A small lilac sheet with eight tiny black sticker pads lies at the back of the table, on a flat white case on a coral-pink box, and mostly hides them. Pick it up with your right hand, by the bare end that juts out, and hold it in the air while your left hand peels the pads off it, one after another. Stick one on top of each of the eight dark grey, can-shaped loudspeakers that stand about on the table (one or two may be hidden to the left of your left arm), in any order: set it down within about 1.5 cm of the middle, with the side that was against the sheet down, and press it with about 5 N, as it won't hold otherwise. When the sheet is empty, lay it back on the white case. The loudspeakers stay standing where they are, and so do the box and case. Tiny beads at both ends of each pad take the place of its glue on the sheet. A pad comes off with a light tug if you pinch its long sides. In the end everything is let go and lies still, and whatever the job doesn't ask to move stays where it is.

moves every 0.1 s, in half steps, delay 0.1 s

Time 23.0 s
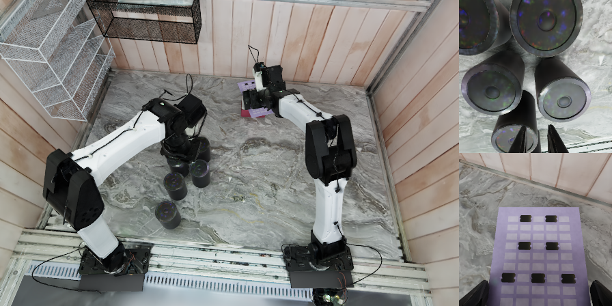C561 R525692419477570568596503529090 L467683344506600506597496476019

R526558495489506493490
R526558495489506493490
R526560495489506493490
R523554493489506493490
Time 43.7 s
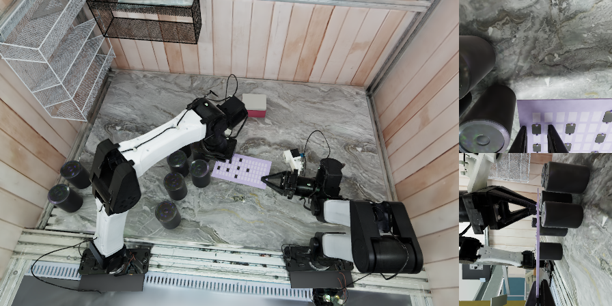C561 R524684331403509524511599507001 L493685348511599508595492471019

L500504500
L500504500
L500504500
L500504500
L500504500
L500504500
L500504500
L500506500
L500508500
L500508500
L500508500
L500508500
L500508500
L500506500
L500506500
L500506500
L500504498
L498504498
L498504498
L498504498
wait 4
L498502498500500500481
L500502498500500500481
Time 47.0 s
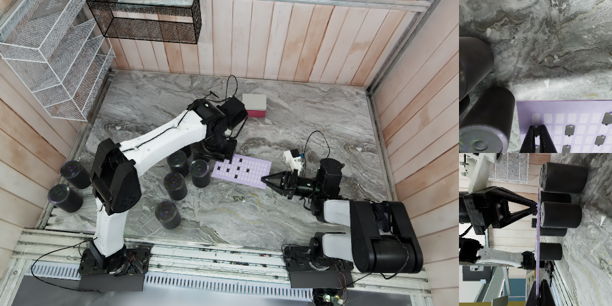C561 R524684331403509524510599507001 L493685347511599507595492471005

L444442488495514511495
R500504500 L418468483492524515495
R500506498 L399484479492530515495
R500506498 L417496481495528511495
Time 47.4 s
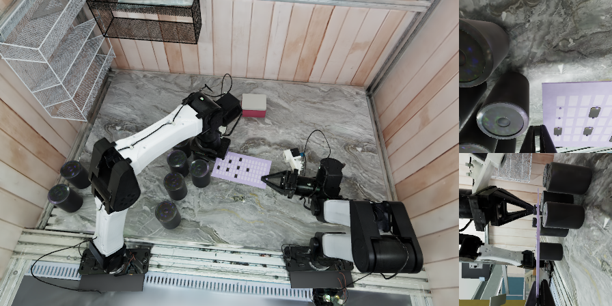C561 R524684331403508523510599509001 L483685345501600498594498466005

R502504500 L446496486501526506495
R502504500 L482496500508520497495
R500504498 L496502504509514493495
R500504500 L505492509513508490495
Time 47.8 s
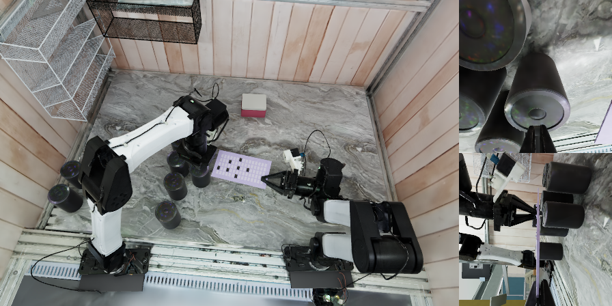C561 R524684331403508523510599508001 L475690342495600492591502458005

L510478513515506488495
L512468515515504488495
L510468513513502490495
L507468511513502490495
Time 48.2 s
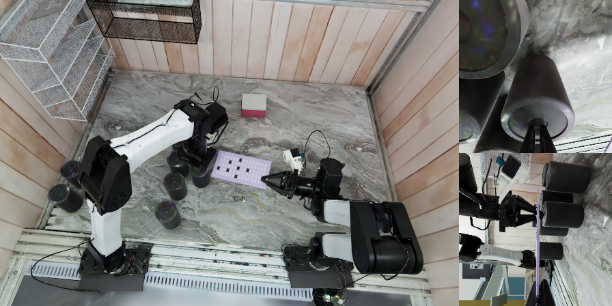C561 R524684331403508523510599508001 L475691342495600493590501457005

L507468511513502490495
L505470509511502493495
L505480506507502495495
L502494504
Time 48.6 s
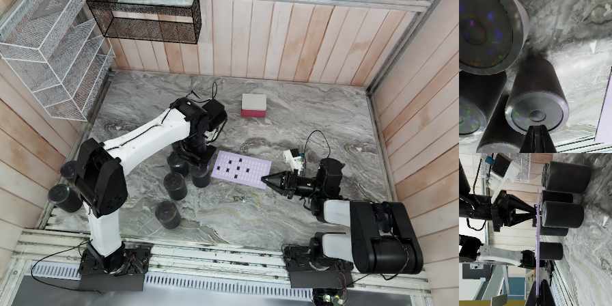C561 R524684331403508523510599507001 L475687343499600498590500456005

L502500504
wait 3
L502512502
L502524502
L500528500
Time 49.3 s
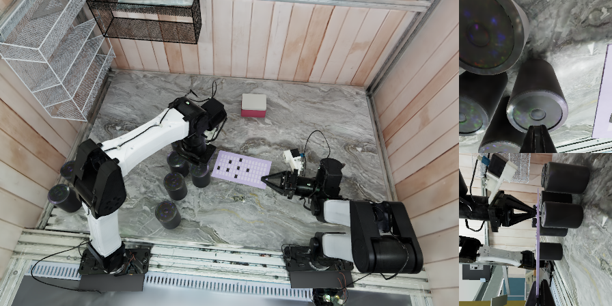C561 R524684331403509524511599507001 L476687344500600500590500456005

L498530496
L498522498498500502514
L498514498498500500507
L498512496498500502505
